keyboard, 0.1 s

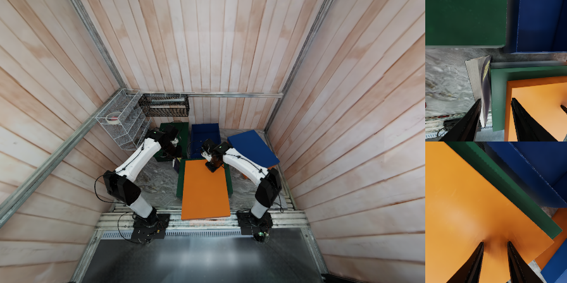R 3 706 379, -16 97 18, 72 -1 70, 40. L -221 672 433, 13 98 17, 99 -14 6, 47. Camera 874, 0 77 64, 100 0 0

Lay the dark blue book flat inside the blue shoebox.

R> x1 L> d4 w1 x1
